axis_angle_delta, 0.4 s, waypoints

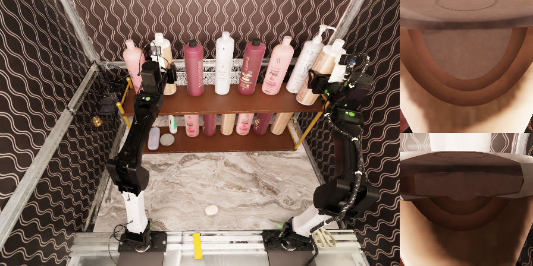R 498 -413 499, 100 2 5, 2 -100 -2, 73. L 589 204 490, 100 -6 1, -6 -100 -1, 73. Camera -122 51 907, 63 1 -78, -1 -100 -2

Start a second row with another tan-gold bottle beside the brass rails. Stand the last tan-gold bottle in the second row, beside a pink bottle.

right position: -0.4 0.1 0.7; rotation: -0.32 -0.95 0.00 1.6; gripper: 3.2
left position: -0.2 0.1 1.4; rotation: -0.25 -0.97 0.00 2.7; gripper: 3.2
